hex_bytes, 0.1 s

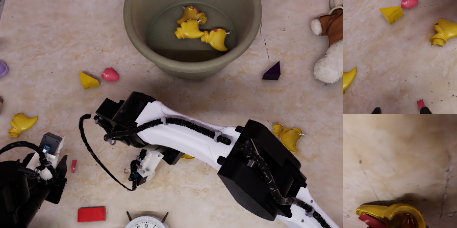R -17 819 270, 36 92 19, -71 14 69, 46. L -280 747 219, 10 61 79, 91 28 -32, 37. Camera 850, -4 92 39, 100 4 0

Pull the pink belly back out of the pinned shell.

8008008008008008008F58008008008008008009D1
